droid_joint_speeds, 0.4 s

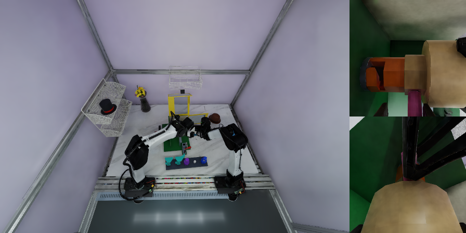R joints 22 118 53 52 -63 -70, 363 2 123, 9 99 -11, 54 4 84, 82. L joints -49 102 86 -55 -29 -50, 320 54 155, 53 10 -84, 11 -99 -4, 33. Camera -126 80 892, 62 -2 -78, -2 -100 1

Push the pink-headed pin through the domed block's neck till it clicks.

[0.00, 0.00, 0.00, 0.00, 0.00, 0.00, 0.56, -0.25, -0.29, -0.02, -0.24, -0.18, -0.13, 0.64]
